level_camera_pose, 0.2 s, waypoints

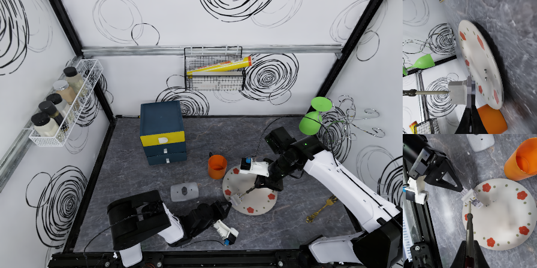R 206 676 336, -38 92 0, 18 7 98, 9. L 113 805 312, 75 34 57, -41 91 0, 4. Camera 886, 1 77 64, 100 -1 0
R551669334462592500518507598009 L528701328575534557459591500004

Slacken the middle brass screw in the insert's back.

R552669334462593500521509597000 L528701328575534557459591500000
